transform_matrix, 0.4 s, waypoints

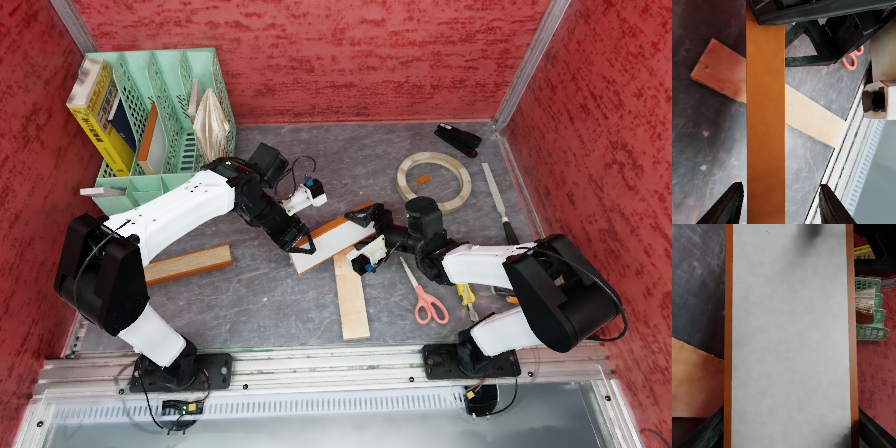R 277 -68 121, 46 80 -37, 37 21 91, 74. L 228 42 153, -13 -57 -81, -78 -45 44, 50. Camera -164 -1 848, 53 -3 -85, -4 -100 1
right matrix: -0.807 0.369 0.461 0.277 0.555 0.210 0.805 -0.068 0.200 0.905 -0.374 0.121; gripper: 0.074
left matrix: 0.614 -0.778 -0.134 0.228 -0.688 -0.445 -0.573 0.042 0.386 0.444 -0.809 0.153; gripper: 0.050

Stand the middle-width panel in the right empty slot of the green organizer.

right matrix: -0.811 0.362 0.459 0.277 0.550 0.207 0.809 -0.068 0.198 0.909 -0.367 0.121; gripper: 0.033
left matrix: 0.623 -0.774 -0.111 0.233 -0.685 -0.471 -0.556 0.042 0.378 0.422 -0.824 0.148
